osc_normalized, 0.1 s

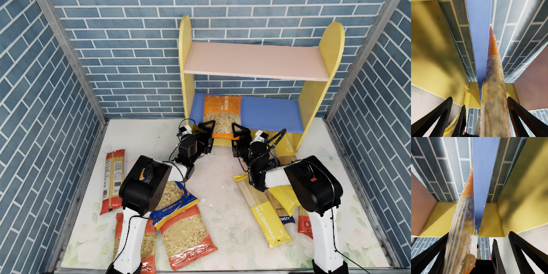R 531 -65 135, 93 37 -2, 0 -6 -100, 91. L 545 27 137, 84 -54 -6, 5 -4 100, 92. Camera -114 59 882, 64 0 -77, -1 -100 -1

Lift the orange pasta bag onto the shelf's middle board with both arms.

[0.000, -0.003, -0.004, 0.000, 0.000, 0.000, -1.00, -0.001, -0.003, 0.003, 0.000, 0.000, 0.000, -1.00]
